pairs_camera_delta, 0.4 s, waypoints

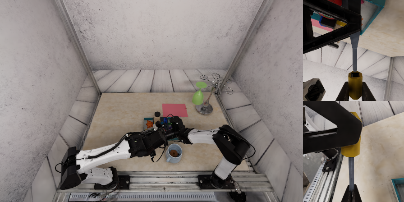R 5 243 788, -94 34 7, -9 -42 90, 5. L -29 179 749, 0 -22 98, -94 34 7, 16. Camera 886, 0 -67 -74

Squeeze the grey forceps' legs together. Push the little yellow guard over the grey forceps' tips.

R: position x=-5 y=-12 z=-5 rotation rx=+0.2 ry=-0.7 rz=+0.5 grip=-5 | L: position x=+0 y=+0 z=+0 rotation rx=+0.0 ry=+0.0 rz=+0.0 grip=-16
